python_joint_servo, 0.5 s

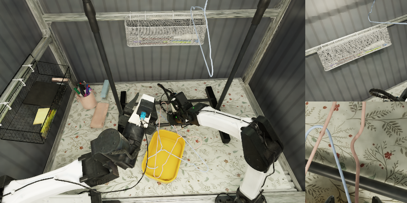R joints 36 104 74 -26 6 22, 383 -44 109, 50 26 -82, 26 -95 -15, 34. L joints -74 57 60 13 -55 32, 215 74 460, 94 -30 15, -23 -92 -32, 46. Camera -133 51 871, 64 0 -77, -3 -100 -3
right.servo_j([0.624, 1.815, 1.299, -0.452, 0.096, 0.376])
right.gripper.move(0.034)
left.servo_j([-1.287, 0.989, 1.040, 0.228, -0.961, 0.561])
left.gripper.move(0.046)

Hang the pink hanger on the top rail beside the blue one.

right.servo_j([0.618, 1.819, 1.286, -0.452, 0.082, 0.367])
